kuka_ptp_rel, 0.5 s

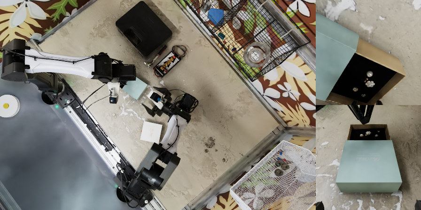R joints 19 125 77 -34 -67 -82, 322 -24 59, -26 89 -38, 96 28 -1, 94. L joints -37 100 70 -58 -8 96, 264 134 73, 9 9 -99, -72 69 0, 20. Camera 278 -135 924, 6 7 -100, 77 -63 0

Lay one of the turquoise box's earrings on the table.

R: GRIP(94.6)
L: PTP_REL {A1 0.49, A2 3.73, A3 -3.49, A4 5.93, A5 0.04, A6 -9.34}
L: GRIP(20.9)
